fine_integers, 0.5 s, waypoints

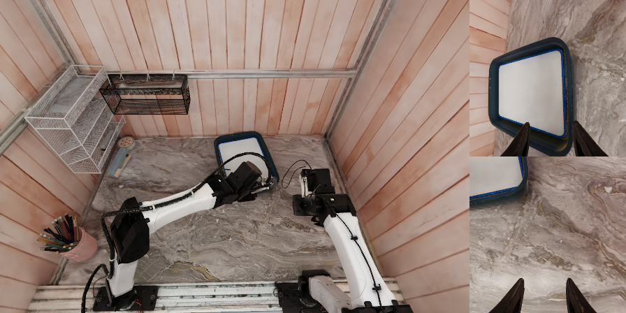R 249 -300 168, 47 1 -88, 0 -100 -1, 44. L 344 -127 164, 60 -37 -71, -79 -17 -59, 45. Camera -114 -60 881, 64 -1 -77, -2 -100 0
24907,-29994,16806,-30401,112,-7507,4442,34436,-12696,16361,-19907,19145,-11198,4517

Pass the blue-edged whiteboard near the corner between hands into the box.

24892,-29994,16798,-30406,111,-7487,4522,34339,-12620,16930,-19966,19179,-11313,4504
